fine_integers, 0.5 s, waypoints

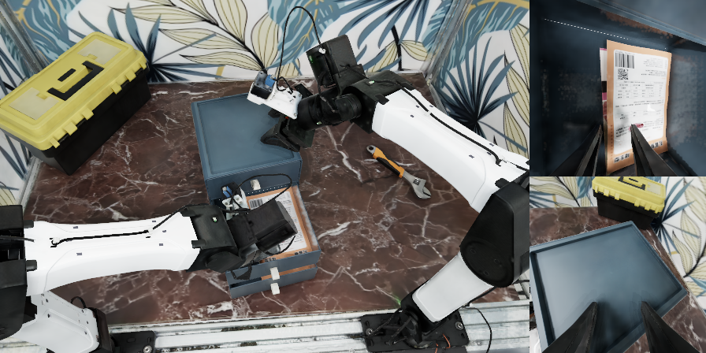R 349 -46 239, 34 66 -67, 94 -32 16, 60. L 170 -9 103, 44 -24 -87, 17 -92 34, 36. Camera -121 1 777, 55 -4 -83, -7 -100 0
34908,-4562,23906,-20510,-15836,-10393,6011,17023,-875,10289,27499,3499,5968,3626

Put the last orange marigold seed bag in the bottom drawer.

33137,-4980,21539,-20735,-15851,-8981,6022,16979,-553,10699,27532,3329,6188,3564
